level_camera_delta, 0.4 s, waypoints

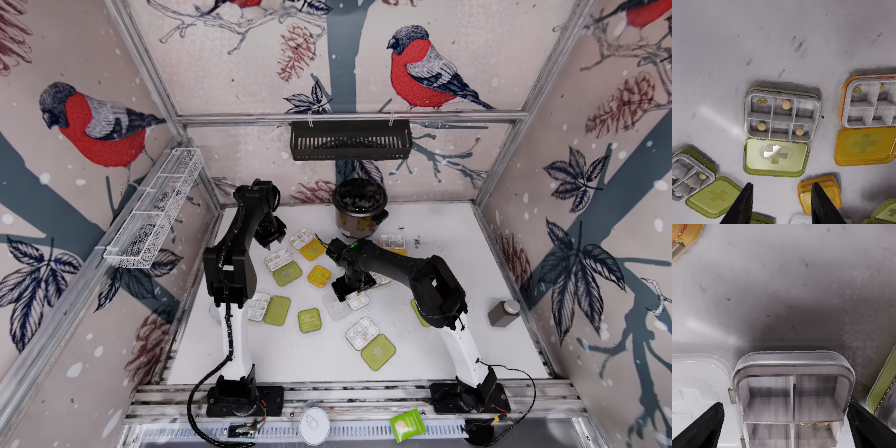R 49 869 426, 0 100 -1, 89 0 46, 84. L -225 767 561, 1 100 4, 75 -3 66, 36. Camera 887, -1 76 65, 100 1 0

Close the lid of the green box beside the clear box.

R498469504506500505499 L500500500500500500499
